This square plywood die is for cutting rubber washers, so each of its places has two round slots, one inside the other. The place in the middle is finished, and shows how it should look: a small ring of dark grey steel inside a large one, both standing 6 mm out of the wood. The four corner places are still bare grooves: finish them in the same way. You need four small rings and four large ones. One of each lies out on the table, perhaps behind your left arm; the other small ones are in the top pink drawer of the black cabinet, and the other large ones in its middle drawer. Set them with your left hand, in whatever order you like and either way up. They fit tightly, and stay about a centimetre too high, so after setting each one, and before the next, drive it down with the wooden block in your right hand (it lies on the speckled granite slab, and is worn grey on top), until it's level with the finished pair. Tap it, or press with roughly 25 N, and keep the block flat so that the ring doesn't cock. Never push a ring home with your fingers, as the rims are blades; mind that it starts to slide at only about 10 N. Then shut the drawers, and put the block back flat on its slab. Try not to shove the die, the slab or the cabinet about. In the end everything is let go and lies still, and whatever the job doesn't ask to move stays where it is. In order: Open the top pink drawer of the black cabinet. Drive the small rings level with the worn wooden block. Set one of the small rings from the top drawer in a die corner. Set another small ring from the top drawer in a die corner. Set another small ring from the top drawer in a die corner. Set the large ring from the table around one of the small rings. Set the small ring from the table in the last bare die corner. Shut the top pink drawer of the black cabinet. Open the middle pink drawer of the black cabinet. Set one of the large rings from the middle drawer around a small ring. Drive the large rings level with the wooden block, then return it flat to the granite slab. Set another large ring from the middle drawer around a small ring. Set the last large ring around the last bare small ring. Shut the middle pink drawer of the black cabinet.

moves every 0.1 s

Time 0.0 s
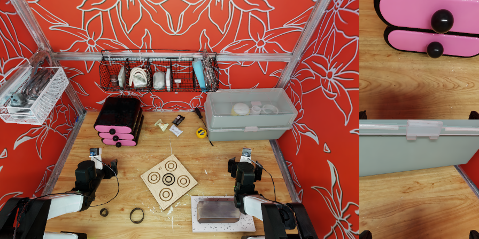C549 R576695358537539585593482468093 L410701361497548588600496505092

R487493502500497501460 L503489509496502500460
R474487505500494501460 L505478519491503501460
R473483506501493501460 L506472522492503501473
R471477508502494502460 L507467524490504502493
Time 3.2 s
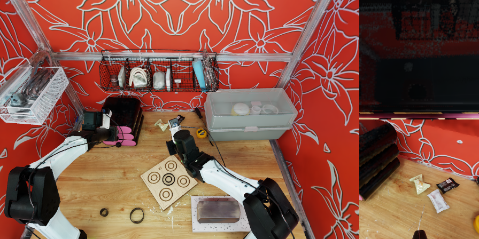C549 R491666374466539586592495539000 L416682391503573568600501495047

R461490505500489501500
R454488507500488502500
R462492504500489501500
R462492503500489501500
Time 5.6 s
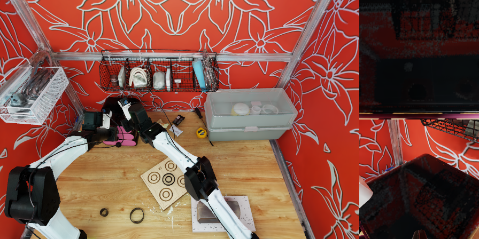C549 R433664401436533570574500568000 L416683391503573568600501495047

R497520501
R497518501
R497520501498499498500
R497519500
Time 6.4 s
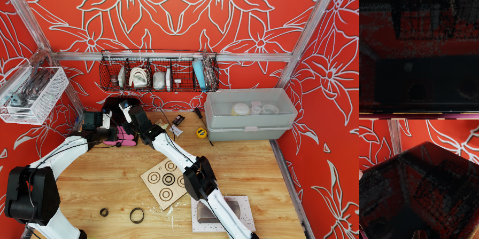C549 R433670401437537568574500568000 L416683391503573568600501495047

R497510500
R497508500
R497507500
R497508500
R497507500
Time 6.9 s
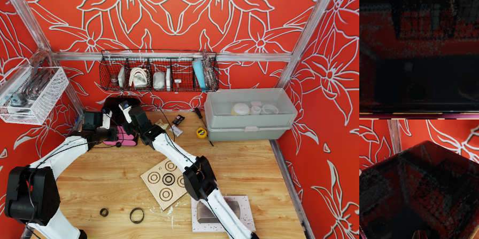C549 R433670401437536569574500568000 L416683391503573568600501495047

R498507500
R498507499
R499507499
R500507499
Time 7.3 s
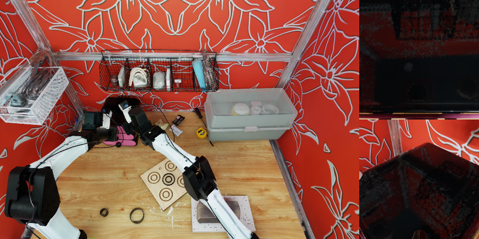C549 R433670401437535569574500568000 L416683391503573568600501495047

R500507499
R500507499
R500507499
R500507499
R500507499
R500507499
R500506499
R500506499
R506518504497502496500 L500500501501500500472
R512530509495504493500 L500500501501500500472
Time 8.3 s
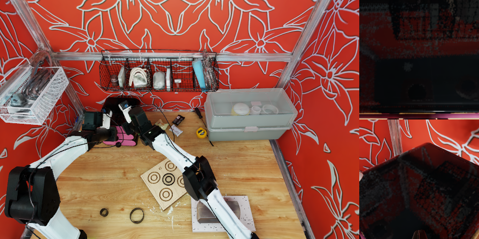C549 R433670401437535569573500568000 L416683391504573568600500494032

R517541512493506491500 L499500500500500500485
R522553515491507489500 L498500500500499500489
R521553512491507489500 L499500501501499500489
R520552510491506489500 L498500500501499500489
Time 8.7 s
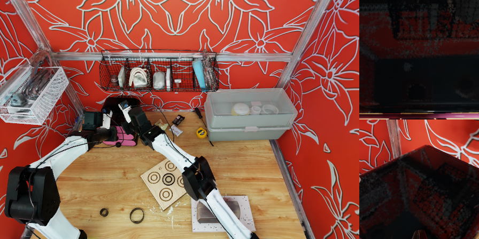C549 R432670402437534570574500567000 L416683391504573568600500494031

R520550509491506489500 L498508496
R520551509491506489500 L498516491
R520551509491506489500 L498521484
R520551509490506489500 L498526477
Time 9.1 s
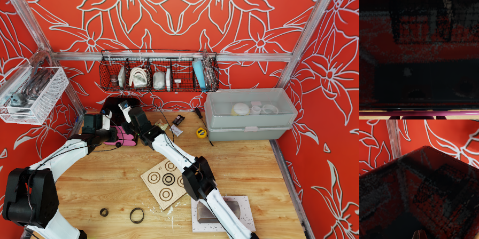C549 R432670402437533570574500567000 L416682390505568573600500494031

R520551509490506488500 L497524464495500500490
R520551509490506488500 L497522454492500500490
R520551508490505488500 L496519444490500501490
R520551508490505489500 L496517441490500501490
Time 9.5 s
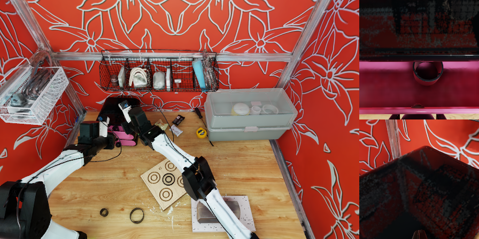C549 R432670403437533570574499567000 L416682381505566575600500494031

R520551508490505489500 L496514439490500500490
R520551508490505489500 L496511438490499500490
R520551508490505488500 L496509442491499500490
R520551508490505488500 L497507446492499500490
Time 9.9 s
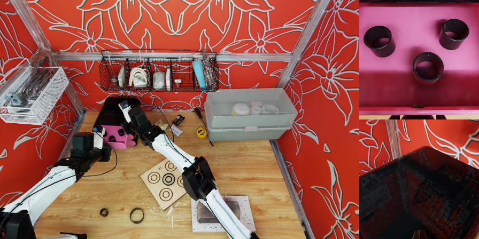C549 R432670403437533570574500567000 L415682366505568573600500494031

R520551508490505488500 L497501461493499500490
R520551508490505488500 L498496475494499500490
R516538503492503491500 L499496486496499500516
R511524497494501493500 L499496491497499500516
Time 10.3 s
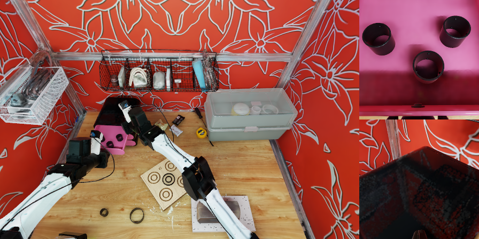C549 R432669403437532570574500567000 L414682359504571570600500494039

R507511493495499495500 L499496493498499500512
R504498488496498496500 L499497494
R505495489496498496500 L500498494
R507481489497498497500 L500491488
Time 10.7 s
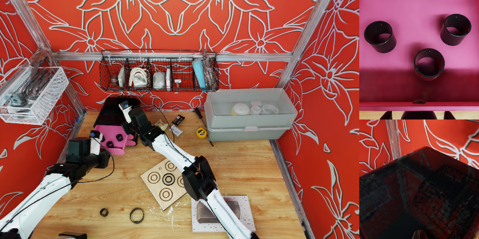C549 R432670402437533570574500567000 L414682358504572569600500494045

R508467489498498498500 L499484483
R508462490 L499484483
R514449484 L500475492
R519435480503499503500 L500469500496500500500
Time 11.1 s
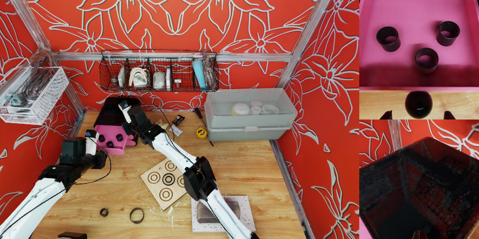C549 R434670399438541567574500568000 L414673356504570571600500495045

R528434473502499502500 L500473509494500500500
R523434478503499503500 L500490506494500500500
R525432477504499504500 L500507505490500500500
R527434474504500503500 L500511506488500500500
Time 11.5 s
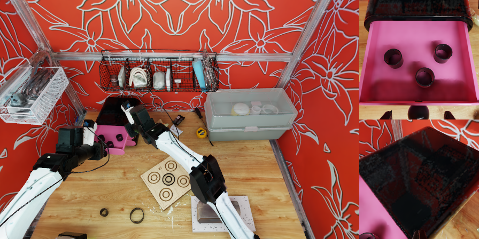C549 R441667392441549564574499568000 L414666360504572570600500495045

R524442478503500503500 L500505507491500500500
R526439477505500505540 L500503503495500500500
R529441475505500505540 L500507497496500500500
R537447470504500504540 L499508496496500500500
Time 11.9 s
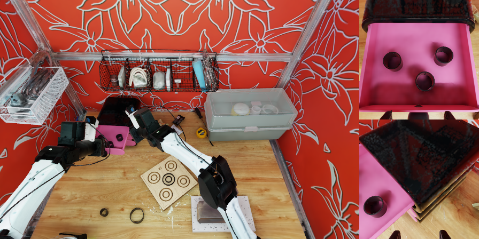C549 R449668383444557560573499568042 L414665362504574567600500495045

R526441480507500506540 L499507497
R527442481507496506540 L499507498
R529448480507493504527 L500506499
R534458476505490501511 L500505500
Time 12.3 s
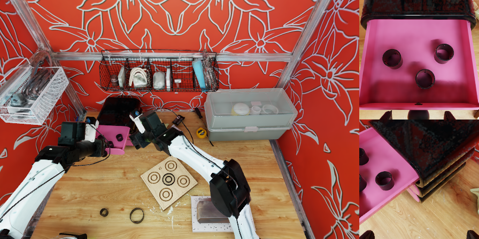C549 R456666375444561556570499571090 L414666361504575566600500495045

R538458476505490501500 L501504500
R539458476506490502500 L501502500
R540461474506490502500
R527460481507491503500
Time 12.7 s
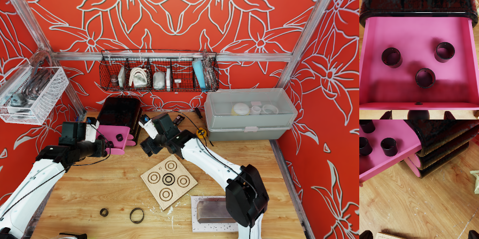C549 R468667367444567549564498577091 L414667361503576565600500495045

R526461481507491503500
R529465479507490503500
R537471473505490501500
R528466481506492503500
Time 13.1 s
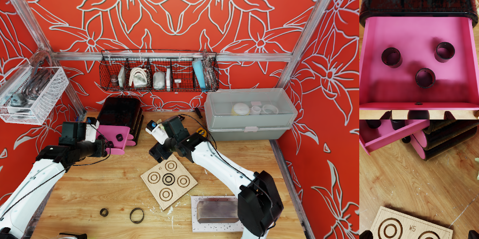C549 R476668360443571542557497582091 L414667361503576565600500495045

R526464481507492503500
R528469478506490502500
R536475472505489501500
R528472480506492502500
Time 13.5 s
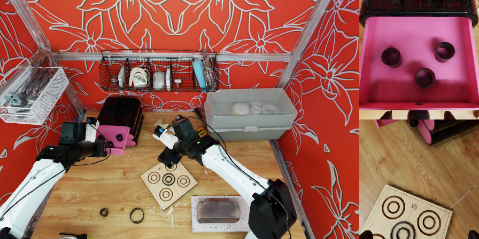C549 R485669353444574536551497586091 L414667361503576565600500495045

R527472479506491502500
R527475477506490502500
R535480471504489500500
R528477478505492502500
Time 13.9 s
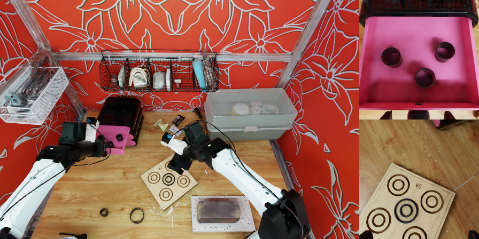C549 R494670346445578530544497590091 L414667361503576565600500495045

R526476478505491502500
R527480475505490501500
R534484470504489499500
R526482476505491501500
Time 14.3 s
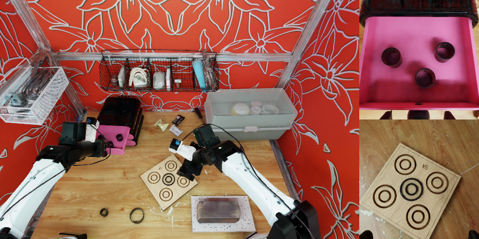C549 R503671339446581524537497593091 L414667361503576565600500495045

R525482476504490500500
R527486474504488499500
R534490469503487498500
R526488475503489500500
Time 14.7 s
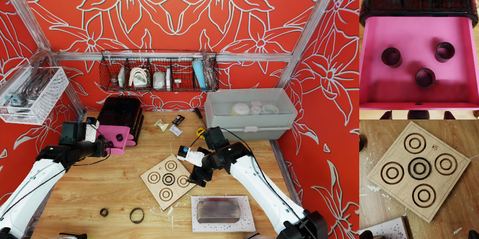C549 R512673333449584517529498596091 L414667361503576565600500495045

R524488473504489500500
R525491472504489500500
R531494469503489499500
R534495468503489499500
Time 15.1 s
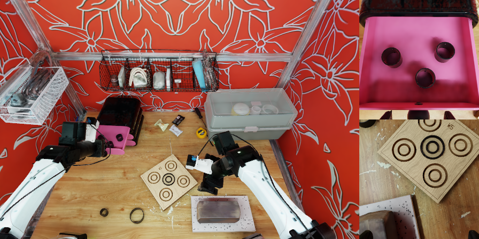C549 R521675326452587511521499598091 L414667361503576565600500495045

R533497467503489500500
R532500466503489500500
R521496474504491501500
R520497475504490501500
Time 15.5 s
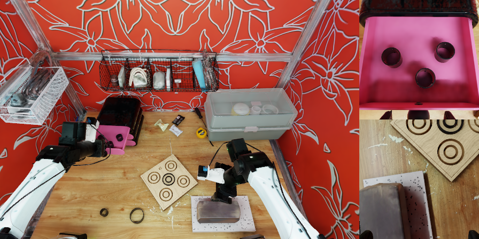C549 R531679318455589505514501599092 L414667361503576565600500495045

R520498476504490500500
R523501475504492500500
R520499476504492500500
R513496482505493500500
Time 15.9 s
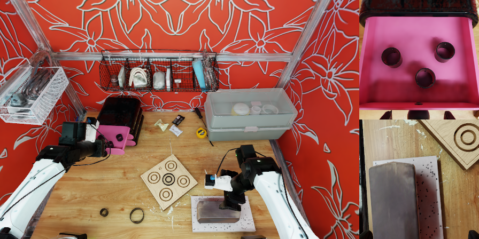C549 R538682312457590501507502600092 L414667361503576565600500495045

R511495485505494500500
R510496487505495499500
R512497488504496499500
R510496489504497499500
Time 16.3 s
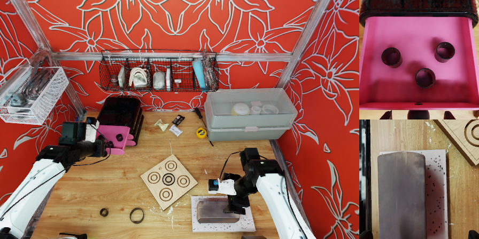C549 R541684309458591499503503600092 L414667361503576565600500495045

R510496489504497499500
R509496489504497499500
R509496489504497499500
R508495490504498499500
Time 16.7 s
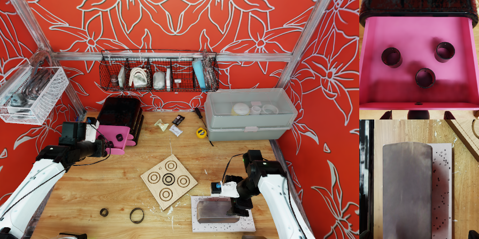C549 R543685308459591497500503600092 L414667361503576565600500495045

R506494491504499499500
R504493493504499500500
R502492494504500500500
R502492494504500500500
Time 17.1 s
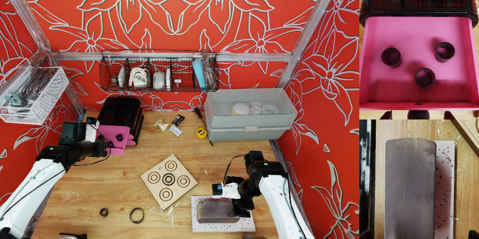C549 R544685307459591497499503600092 L414667361503576565600500495045

R502492495504500500500
R502492495504500500500
R501494495503501500500
R500496497
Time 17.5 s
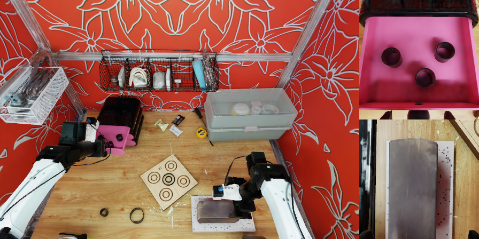C549 R544684306459591500499500600092 L414667361503576565600500495045

R500498499
hold
hold
hold
R494509499501500495500 L501494503499503500500
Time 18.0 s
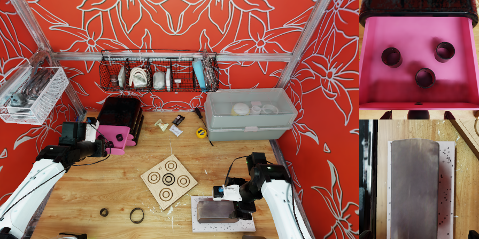C549 R544684305460592500499500600092 L414667361503576565600500495045

R488519497501501490500 L503487506498505501500
R484529496502501486500 L508490513495512502500
R485533500503504485500 L511498517493517503500
R492535507504507489500 L513508518490521504500
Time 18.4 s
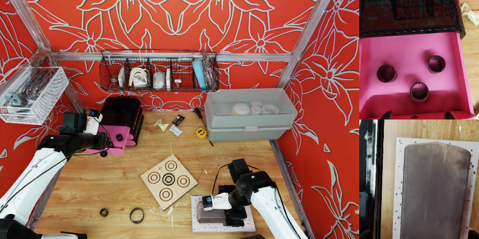C549 R539692300471596495493503600092 L417663367509578562599501485045

R497536512505508494500 L513514517488523505500
R500535514505508497500 L514512516488525505500
R500500500500500500500 L500500500500500500500
R500500500500500500500 L500500500500500500500
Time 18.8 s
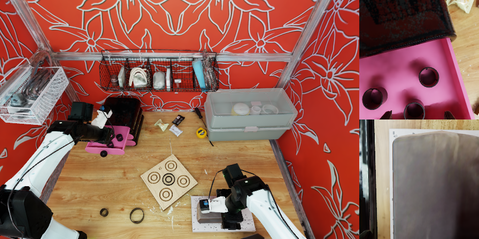C549 R539698300475597495496504600092 L420667373515583554596502471045

R498485502 L498498496
R498493500 L500494503
R498496500 L500497502
R498496501
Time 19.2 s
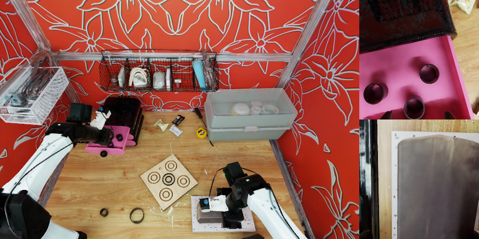C549 R539696300475597495496504600092 L420666373514582555596502472045

R498496501
R495495509505501501500 L502501503498506501500
R493495517508503501500 L505502505496511502500
R493501517508504501500 L507504505494514503500
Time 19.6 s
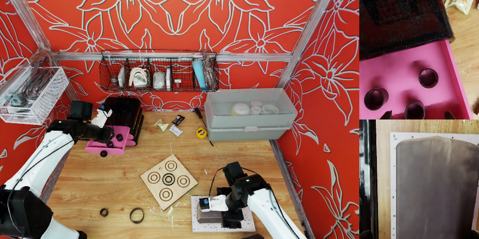C549 R538696301474597497497502600092 L421665375516583554595503468045

R494508516508503501500 L508507502492516503500
R497515513506503500500 L510509505490519503500
R498521508504502500500 L512510510489522503500
R499522505502501499500 L511512509488523503500
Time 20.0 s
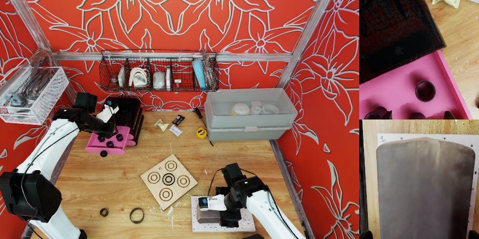C549 R538700303474596500498499600092 L424666381521587545588503452045

R500522503501501499500 L510514504487523503500
R500516503 L508516497489517502500
R499510504 L506516494492512501500
R499505506 L505516492493507500500
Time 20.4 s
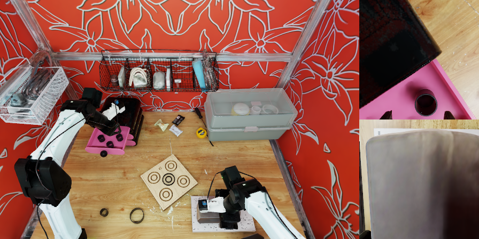C549 R538703302474597500498500600092 L426670384524590535580502440045

R499504505 L504514494495505499500
R499504504 L504514495496504499500
R499504504 L503514495497503499500
R500504503 L504516495497502499500
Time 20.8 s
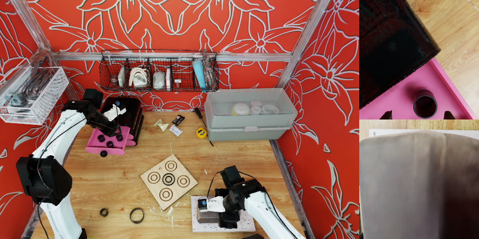C549 R538704303474597501499499600092 L426672384525591533579501438045

R500503502 L503518495497502499500
L503513496
L502509497
L503506497
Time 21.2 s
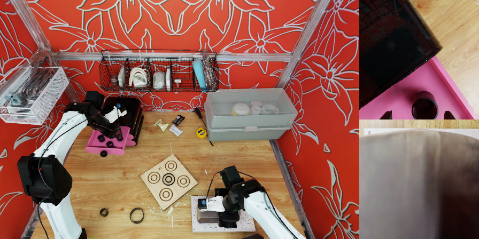C549 R538704304474597502499498600092 L426674384525591533578501438045

L503506496
L503506496
L502506495
L502504496
